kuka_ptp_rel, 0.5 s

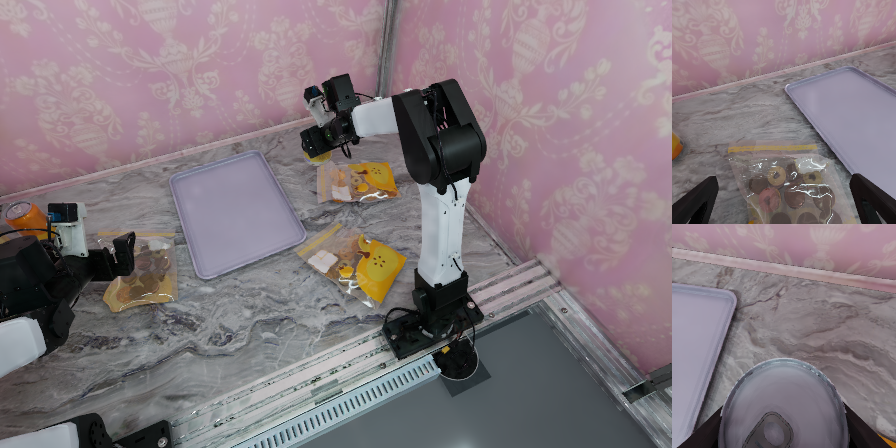R joints 2 107 71 -8 -8 -6, 502 -260 123, 71 16 -69, 21 -98 -1, 74. L joints -4 71 24 26 15 9, 358 236 154, 88 -32 -36, -36 -93 -5, 95. Camera -200 -9 712, 58 -25 -78, -40 -92 -1

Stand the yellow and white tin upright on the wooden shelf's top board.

R: PTP_REL {A1 4.85, A2 -4.59, A3 0.11, A4 -10.41, A5 -16.35, A6 -16.02}
R: GRIP(60.3)
L: PTP_REL {A1 -1.43, A2 6.19, A3 7.76, A4 -7.55, A5 19.12, A6 9.10}
